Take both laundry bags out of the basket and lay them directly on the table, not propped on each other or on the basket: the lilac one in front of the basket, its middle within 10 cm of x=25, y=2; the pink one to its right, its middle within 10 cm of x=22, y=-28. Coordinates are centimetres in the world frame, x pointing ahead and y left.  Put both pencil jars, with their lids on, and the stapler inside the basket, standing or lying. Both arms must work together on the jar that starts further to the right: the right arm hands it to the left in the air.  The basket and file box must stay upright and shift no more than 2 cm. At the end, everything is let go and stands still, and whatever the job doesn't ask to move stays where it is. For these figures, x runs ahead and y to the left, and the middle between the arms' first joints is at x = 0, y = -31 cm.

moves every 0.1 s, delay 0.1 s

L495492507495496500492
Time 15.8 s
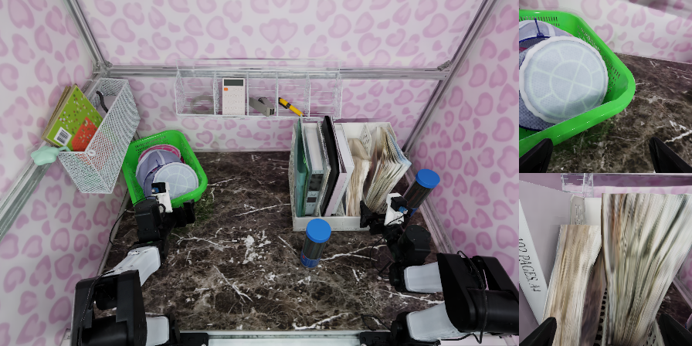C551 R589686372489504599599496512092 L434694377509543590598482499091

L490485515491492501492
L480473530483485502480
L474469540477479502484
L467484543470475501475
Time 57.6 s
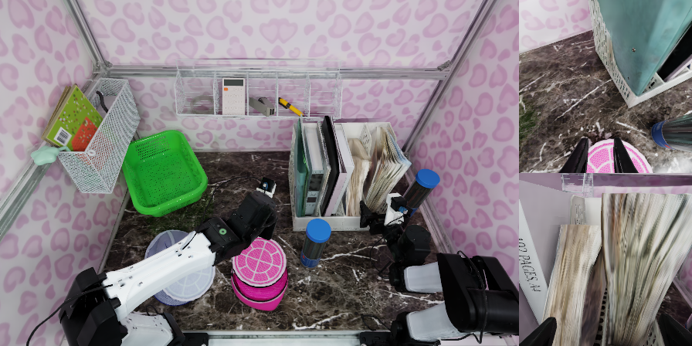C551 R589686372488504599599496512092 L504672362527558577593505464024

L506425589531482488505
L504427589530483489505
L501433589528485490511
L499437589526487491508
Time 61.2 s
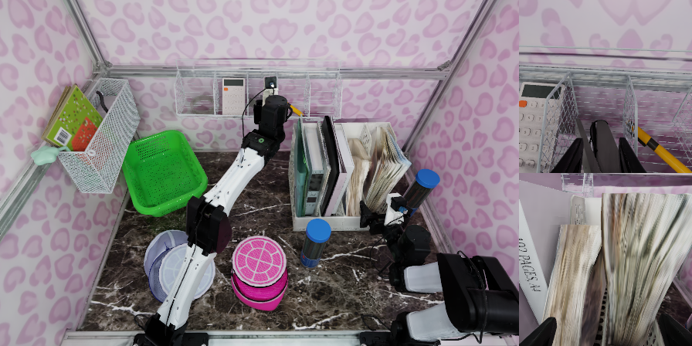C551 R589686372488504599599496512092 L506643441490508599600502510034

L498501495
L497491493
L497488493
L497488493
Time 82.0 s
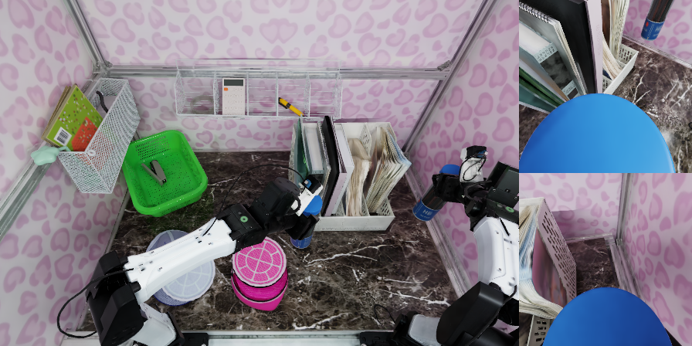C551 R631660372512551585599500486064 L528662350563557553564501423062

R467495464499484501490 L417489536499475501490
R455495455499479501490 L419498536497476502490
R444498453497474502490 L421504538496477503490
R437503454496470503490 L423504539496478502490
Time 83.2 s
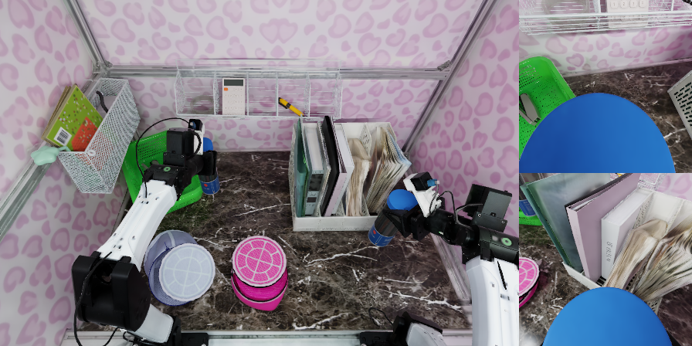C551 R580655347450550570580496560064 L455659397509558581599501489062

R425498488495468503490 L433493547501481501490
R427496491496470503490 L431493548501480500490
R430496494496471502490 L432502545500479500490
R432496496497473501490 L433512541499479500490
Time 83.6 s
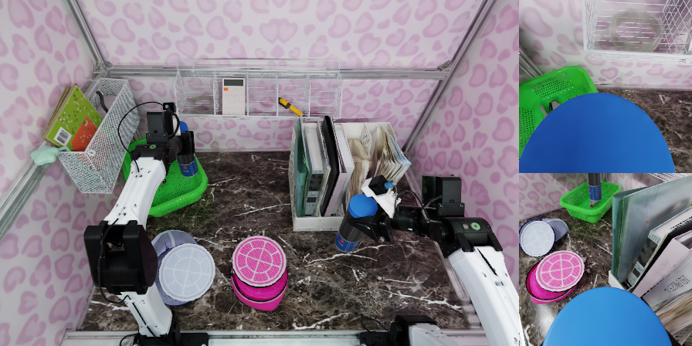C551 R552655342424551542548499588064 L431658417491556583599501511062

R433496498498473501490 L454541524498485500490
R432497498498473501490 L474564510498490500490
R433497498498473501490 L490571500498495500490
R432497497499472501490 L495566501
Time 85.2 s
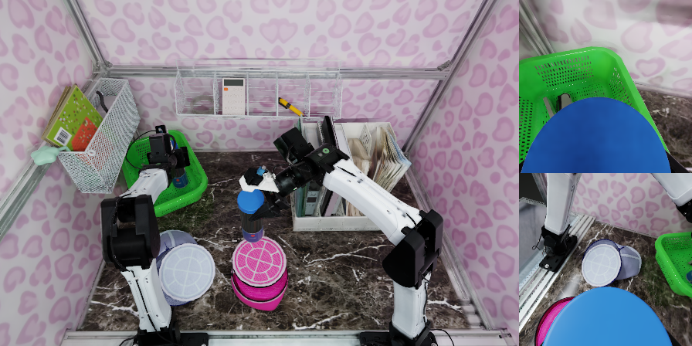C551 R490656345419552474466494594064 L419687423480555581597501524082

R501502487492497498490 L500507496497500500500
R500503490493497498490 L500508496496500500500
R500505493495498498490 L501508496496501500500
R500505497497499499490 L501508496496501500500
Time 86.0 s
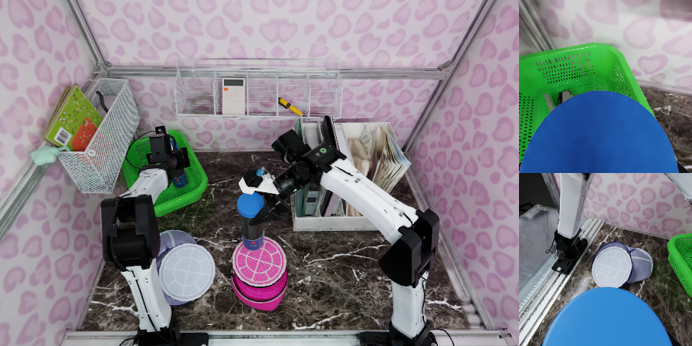C551 R490656341420550467462501593064 L419688422479557579597501524082

hold
hold
hold
hold
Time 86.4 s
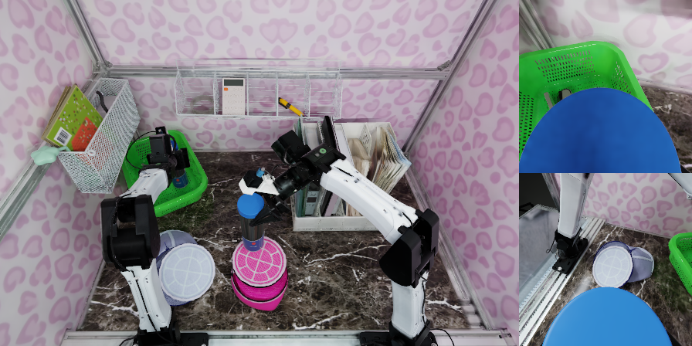C551 R490656341421551466462502593064 L419689422479558579597501524082

hold
hold
R500498501
R500498501
hold
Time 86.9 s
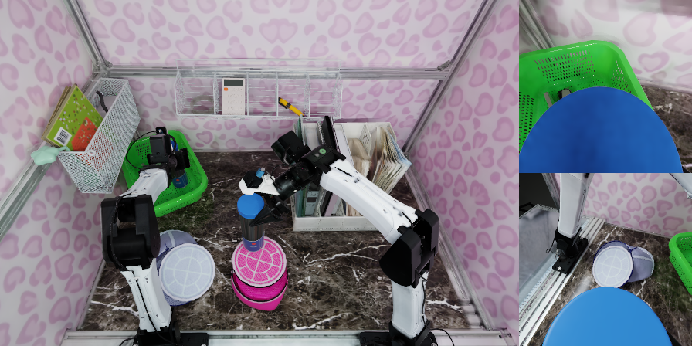C551 R490657341420551466462502593064 L419689422479558579597502524082

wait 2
L503492489
L506485477
L512476460501501500500
L515461448504503500500
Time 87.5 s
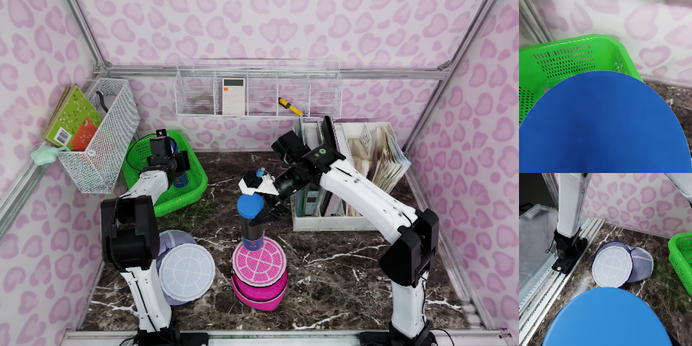C551 R490657341420550467462502593064 L419691417480561577597502524082

L527453441508513498500
L538457437509524497500
L549467435509534496500
L555473435510541496500
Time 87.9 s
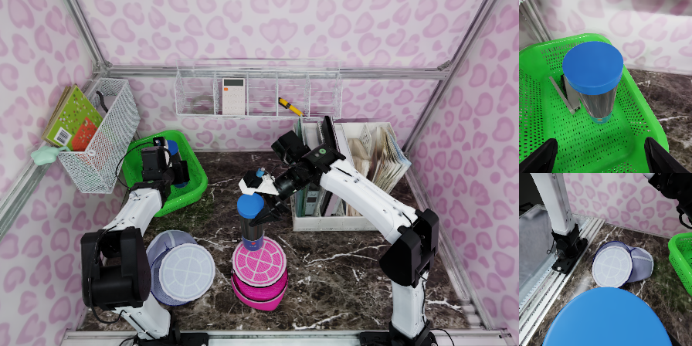C551 R490657341420550467462502593064 L427680400491556582599500512082

L557476434510544496500
L558477431511546495500
L561480428510547495500
L563484424509547495500
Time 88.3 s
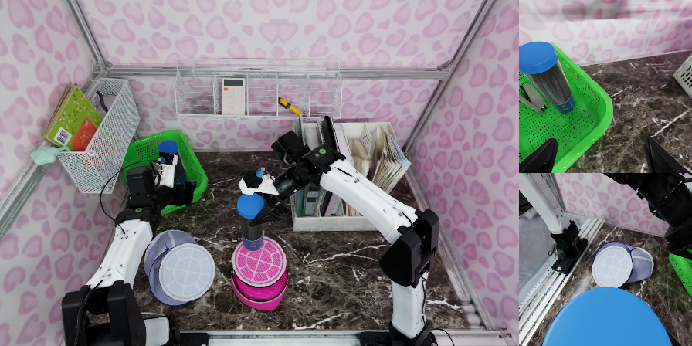C551 R490657341420550467462502593064 L442672380526548584596496472082

L563489421508547495505
L562492419507547495505
L560495418506545494506
L558497417505544494500
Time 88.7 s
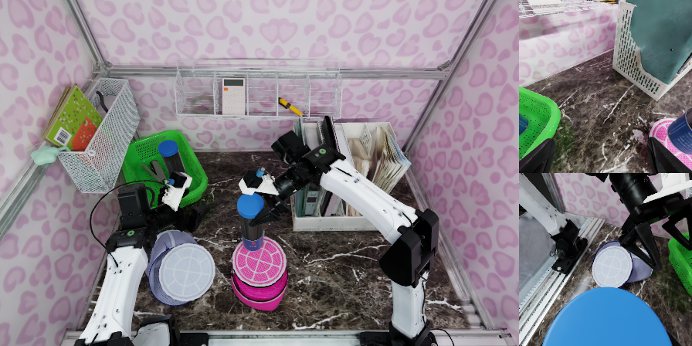C551 R490657341420550467462502593064 L459667359561539569575499434087

L550499425504538494500
L543500434503533494500
L528502455501522495500
L516503471499513496500
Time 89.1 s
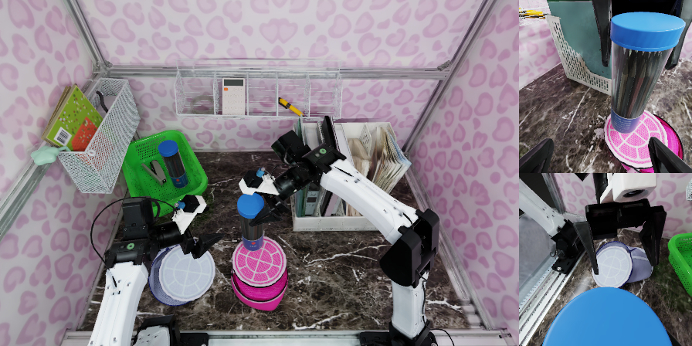C551 R490656341420550467462501593064 L473666340583533544546502411090

L508502482498507497500
L506502486498505497500
L505501488498504497500
L505500489499504497500
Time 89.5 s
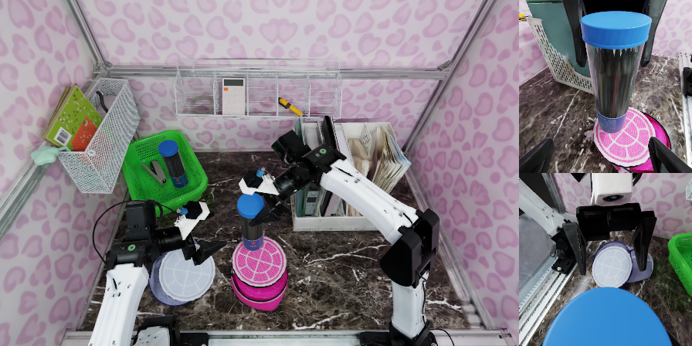C551 R490656341420550467462501593064 L474666338585533541543501410090

L504501491499503498500
L503500493
L501500497
hold
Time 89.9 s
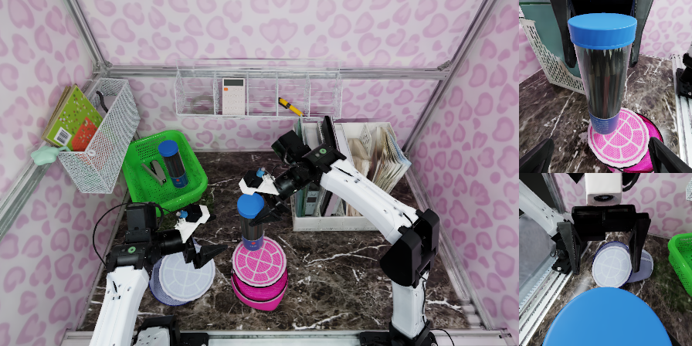C551 R490656341420550467462501593064 L475666335587531538540500408090

hold
hold
hold
L511501506
L523501511
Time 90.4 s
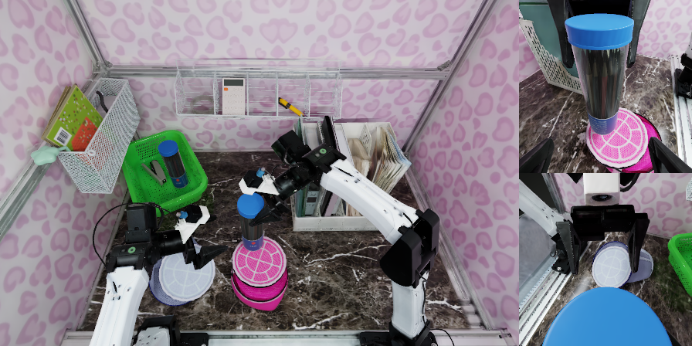C551 R490656341420550467462501593064 L475666335587531537539500408090

L534500518
L536496528501494500500
L533494534502491500500
L530494536502490499500
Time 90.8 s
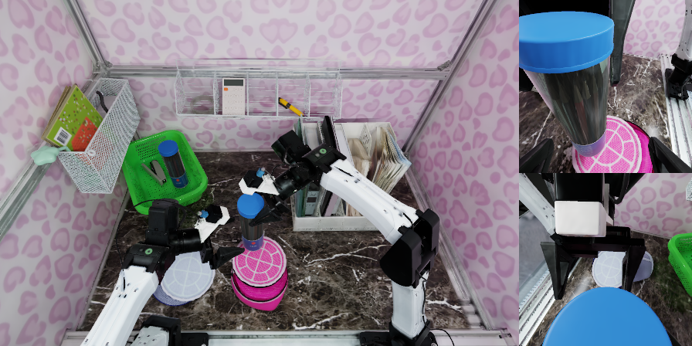C551 R490656341420550467462501593064 L490668335590533529532498405090

L524493534503489499500
L521490529504491499500
L513488523505492498500
R498498498 L506489518504493499500
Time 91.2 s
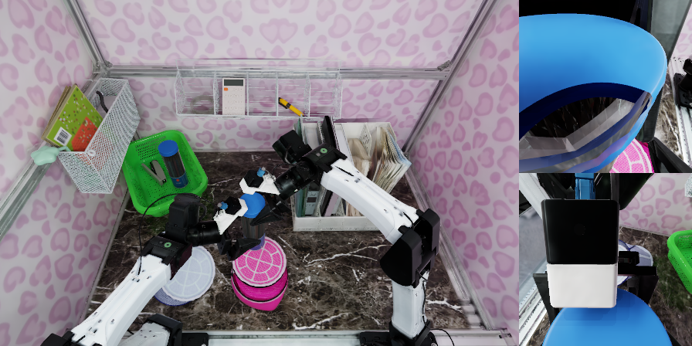C551 R491657342421552468464502593064 L496669341589533532535498406090

R497497496 L501492515502493499500
R497497496 L500493513502494500500
R498498497 L499493512502494500500
R499498498 L499493511501495500500
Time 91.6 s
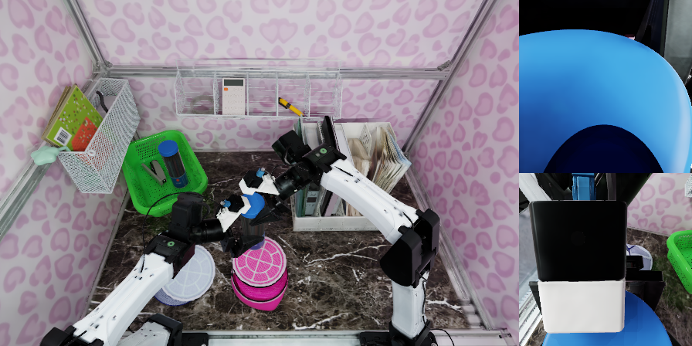C551 R491657342421552468463501593064 L498668342588532534537499407090

R499498499 L499494509501496500460
L500495506501497499460
L500496503501498499460
L500496501501500499460
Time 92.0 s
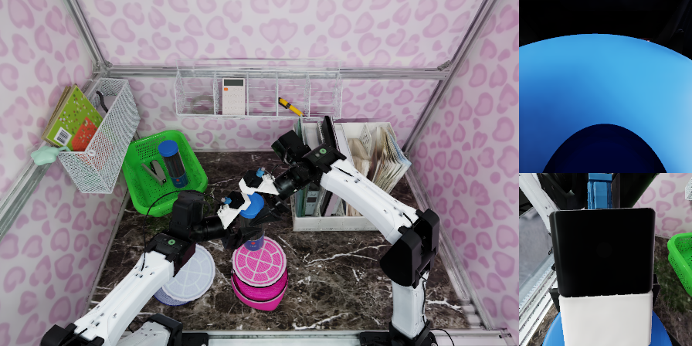C551 R490656342420550467463501593064 L497668344587533538540499408061

L500496501501500499460
L500496501501500499460
L500496501
L500497501
L500496501
L500497501
L501497500
L501497500
L501497500
L500497501
L500497500
L500498500
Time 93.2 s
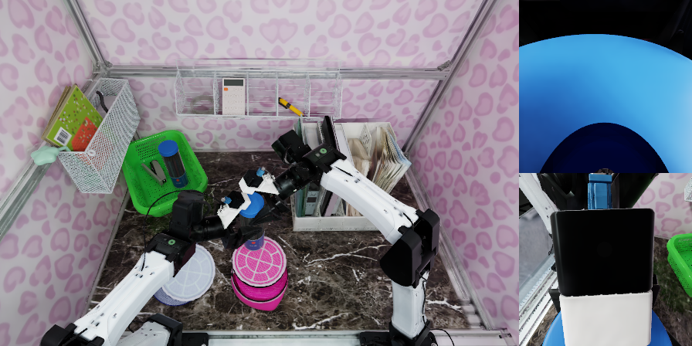C551 R490656342420550467463501593064 L497667345587532538540500408061

L501498500
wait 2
R501502499499500499529
R501502499499500499529
R501502499499500499525
R501504501
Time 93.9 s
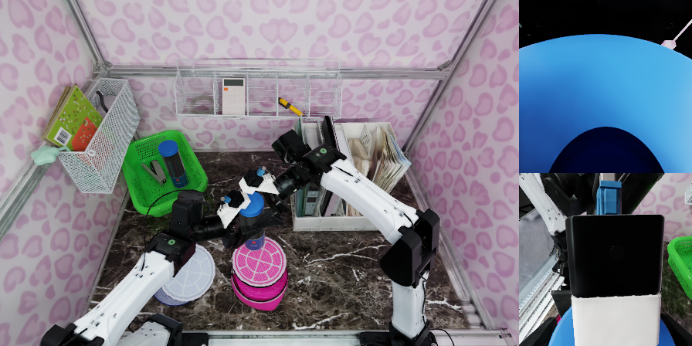C551 R490655341420549466461501592091 L497667345587532538541498409061

R502504502500502497500
R501504502500502497500
R501504503500502498500
R501504503
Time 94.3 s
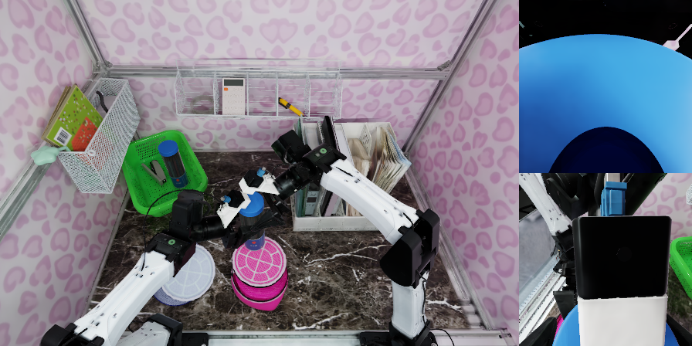C551 R490655341420549466461501592091 L497667345587532538541498409062

R511501507 L487500495
R521498510 L474500491501499501490
R535495507500509498500 L458498501500490500490
R546492506501516499500 L449499510499481500490
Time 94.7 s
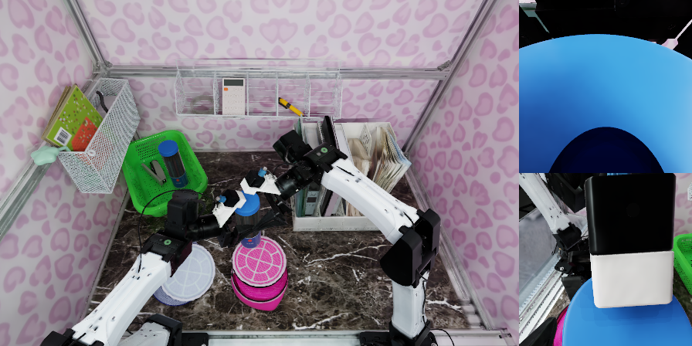C551 R494655342420550467463503593091 L491664346585530544545502411062

R551491497501524500500 L450503527496473500490
R547490496503530501500 L454508540493467500490
R536494501503529502500 L451511550492462499490
R527497509502527501500 L444506558495457498490
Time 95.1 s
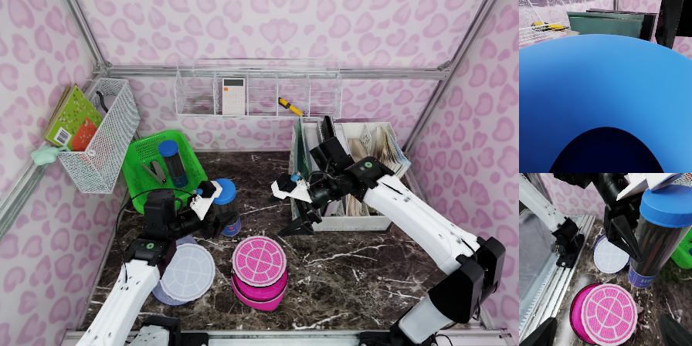C551 R510652335416551484483503598091 L478663355572530563565503424062

R513502517501519501500 L433499560498456498490
R504508519499513500500 L427492558501457499490
R499510518499508499500 L423489555503458499490
R499509515499505499500 L423490550503460499490
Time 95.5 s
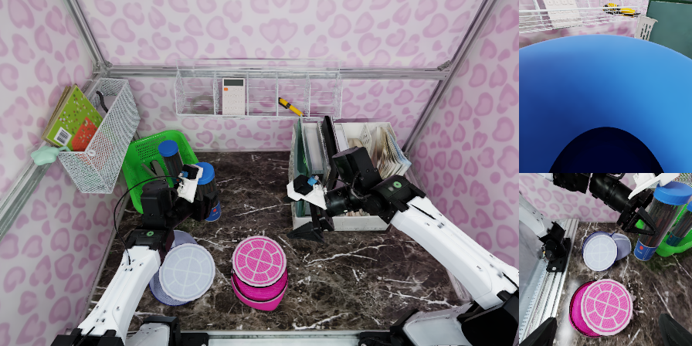C551 R515650335414550499500501600091 L457665374537535586592501461062

R500508513500504499500 L423492547503462499490
R500508512 L422493546503462499490
R499508511 L421492545504462499490
R499508508 L421490544504462499490
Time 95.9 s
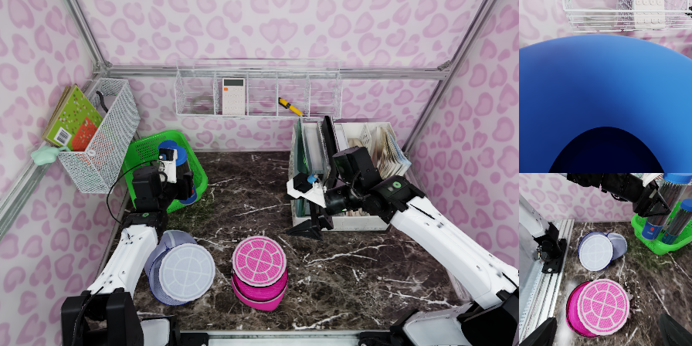C551 R515650337414550502502500600091 L438666388508536593600502491062

R499506504 L428504538505465499490
R500503501 L435518532505468500490
L456543517504477500490
L472559506504485499490
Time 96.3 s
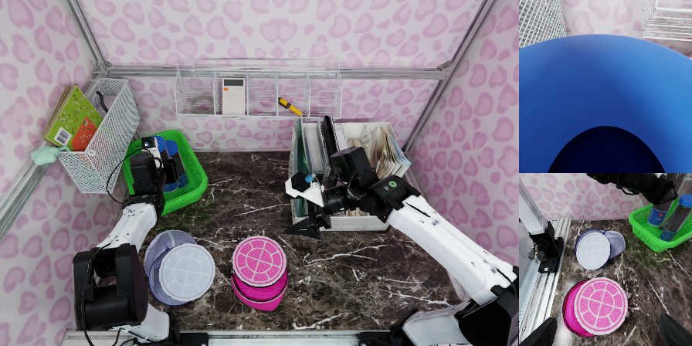C551 R515652339414551503503501600091 L417673402478536591597503523062

L484558498505491499490
L489554496505493499490
L491534498506494500490
L491518499508495500490
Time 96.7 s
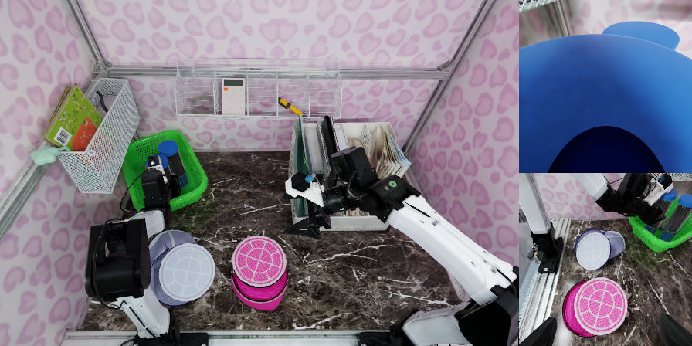C551 R515652339414551503503501600091 L415695402474538589596503527062

L492504498508496500490
L493501496505496500490
L494503494502496499490
L494505493501496499490
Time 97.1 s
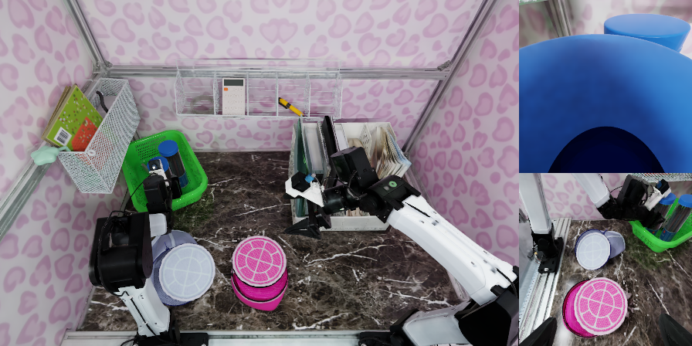C551 R515652339414551503503501600091 L415694403473532591596502527062

L494507493500496499490
L494507492500496499490
L495507493499497499522
L495505495499497499522
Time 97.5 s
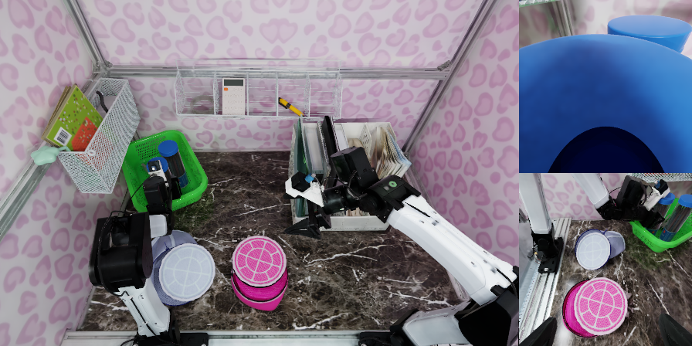C551 R515652339414551503503501600091 L414695402472532591596502529062

L497502498500498499520
L499506497
L501509497496500499500
L501510497496501500500
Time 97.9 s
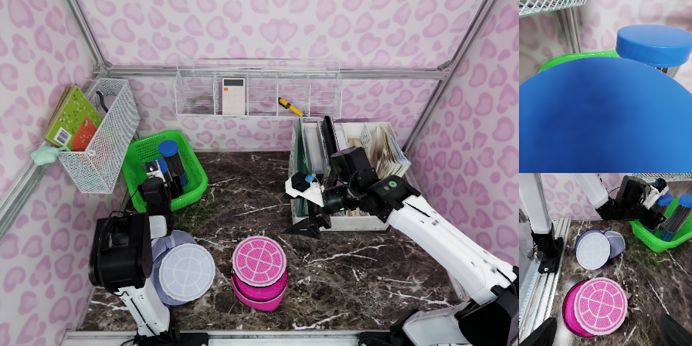C551 R515652339414551503503501600091 L413693402470529591595500531082

L501510497496501500500
L501510497496501500500
L502508498496501500500
L502506499
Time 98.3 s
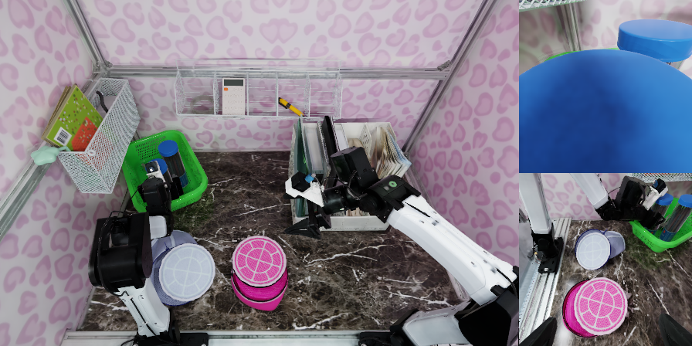C551 R515652339414551503503501600091 L413695401470531590595501531082

L501504499
hold
hold
hold
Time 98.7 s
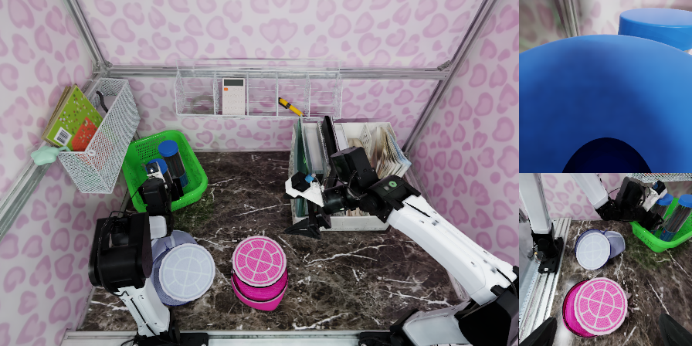C551 R515652339414551503503501600091 L413696401470533590595501531082

L504496488
L509492475
L516484460
L522475453
L529460451
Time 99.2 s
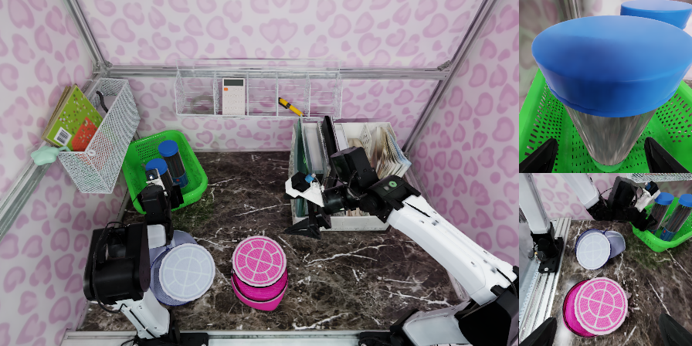C551 R515652339414551502503501600091 L416694390470535589595502531082

L535452451
L531459457
L523473462498497499500
L510496475494496498500
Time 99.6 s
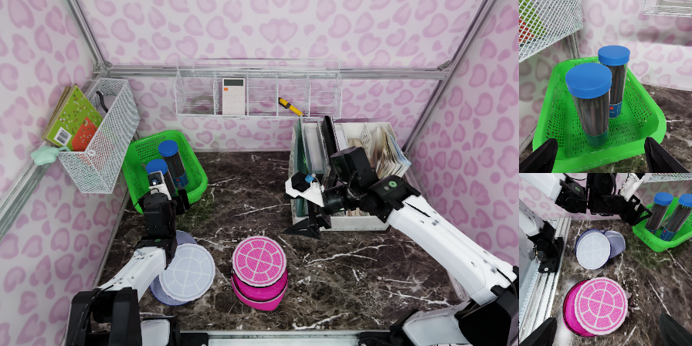C551 R515652339414551502503501600091 L427675377473526593596501528082

L503510485493496498500
L499513493494496498500
L499508496497497499500
L501503498
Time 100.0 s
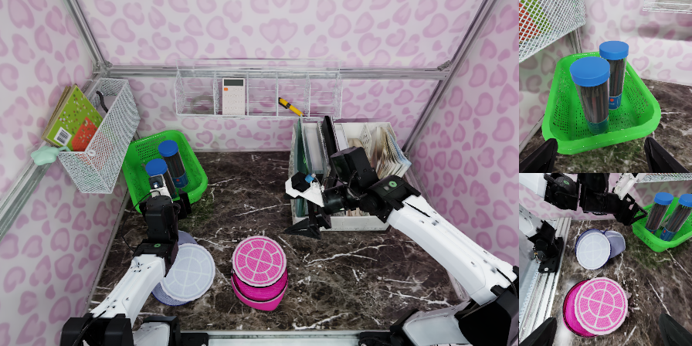C551 R515652339414551502503501600091 L427677373470532590595503530082

hold
hold
hold
hold
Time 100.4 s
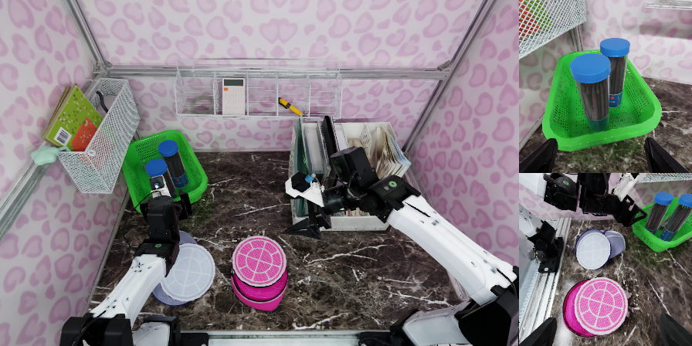C551 R515652339414551502503501600091 L428678373470532590595502531082

hold
hold
hold
hold
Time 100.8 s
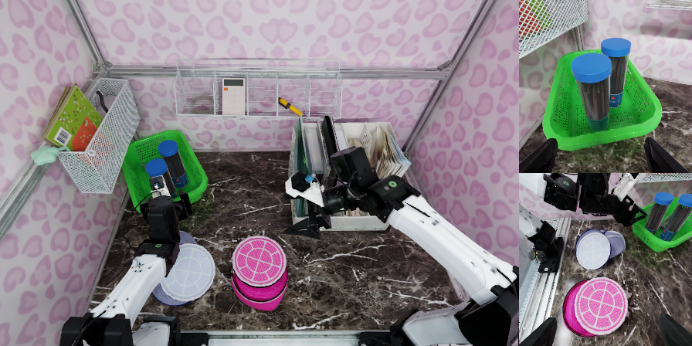C551 R515652339414551502503501600091 L428678373469532590595502532082

hold
hold
hold
hold
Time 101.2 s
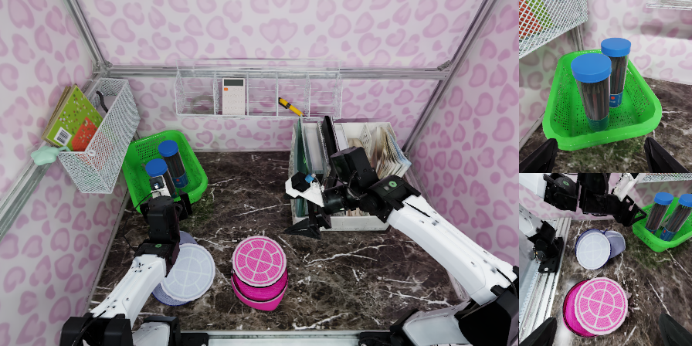C551 R515652339414551502503501600091 L428678373469532590595502532082

hold
hold
hold
hold
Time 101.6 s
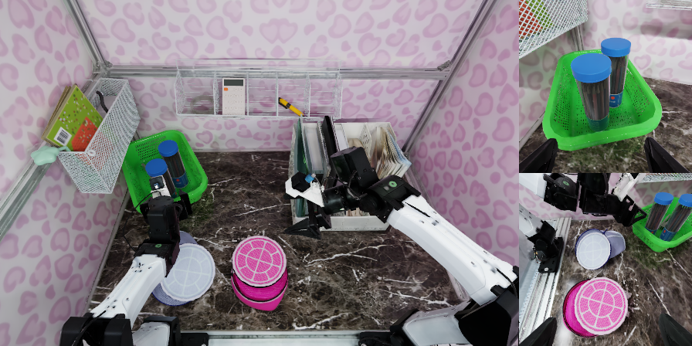C551 R515652339414551502503501600091 L428678373469532590595502532082

done
